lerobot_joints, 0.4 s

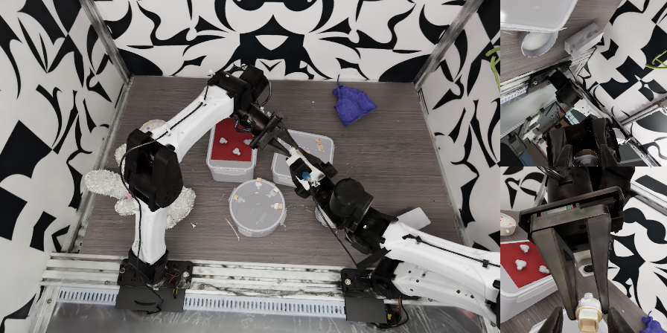R joints 53 59 24 30 21 -28, 257 -60 235, 84 53 -8, 50 -71 49, 32. L joints -31 118 110 -70 62 -53, 282 -48 232, -40 -81 -44, 45 -59 68, 20. Camera -99 29 843, 47 3 -88, 5 -100 -1
{"right_j1.pos": 52.7, "right_j2.pos": 59.4, "right_j3.pos": 24.4, "right_j4.pos": 29.9, "right_j5.pos": 21.1, "right_j6.pos": -28.1, "right_grip.pos": 36, "left_j1.pos": -31.1, "left_j2.pos": 118.2, "left_j3.pos": 110.5, "left_j4.pos": -70.2, "left_j5.pos": 61.8, "left_j6.pos": -52.6, "left_grip.pos": 22}

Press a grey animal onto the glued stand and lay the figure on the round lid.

{"right_j1.pos": 53.2, "right_j2.pos": 56.4, "right_j3.pos": 22.8, "right_j4.pos": 29.8, "right_j5.pos": 21.8, "right_j6.pos": -28.4, "right_grip.pos": 36, "left_j1.pos": -29.3, "left_j2.pos": 118.9, "left_j3.pos": 111.1, "left_j4.pos": -69.8, "left_j5.pos": 60.0, "left_j6.pos": -52.1, "left_grip.pos": 0}
